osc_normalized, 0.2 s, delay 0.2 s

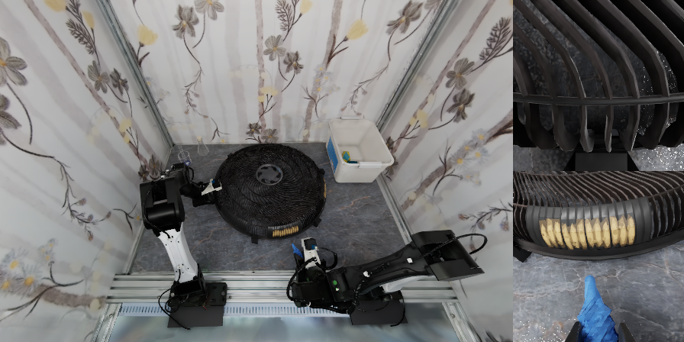R 105 -63 75, 78 26 -57, 22 -97 -14, 27. L 385 302 26, 13 -51 -85, -97 -25 0, 27. Camera -127 88 870, 62 0 -78, -3 -100 -2

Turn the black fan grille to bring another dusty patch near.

[0.000, 0.000, 0.000, 0.000, 0.000, 0.000, 1.00, 0.027, 0.003, -0.006, 0.000, -0.002, -0.023, 1.00]
